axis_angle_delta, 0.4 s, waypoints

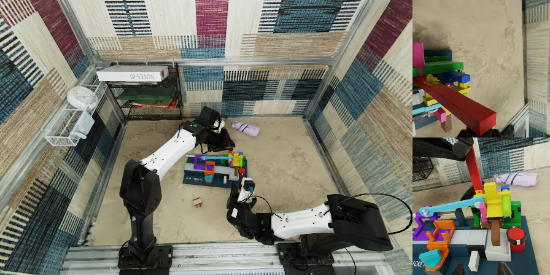R 226 -55 144, 98 6 -19, 2 -98 -21, 29. L 371 -38 214, 16 -72 -67, -10 -69 72, 18. Camera -109 69 863, 63 0 -78, -2 -100 -1

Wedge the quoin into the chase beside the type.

right position: -3.1 0.1 1.3; rotation: 0.41 0.35 0.84 18.4
left position: 0.0 -4.1 -0.2; rotation: 0.33 -0.13 0.94 1.7; gripper: 1.2
